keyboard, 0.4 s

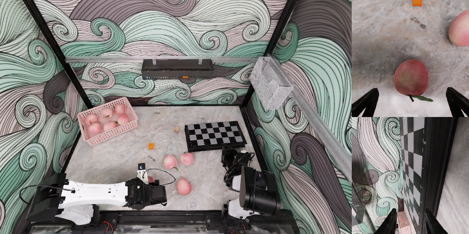R 268 819 463, -9 32 94, 3 95 -32, 37. L -147 807 262, -7 81 58, 100 1 10, 94. Camera 902, 0 76 65, 100 0 0

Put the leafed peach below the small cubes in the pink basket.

R> x1 L> a2 f24 w10
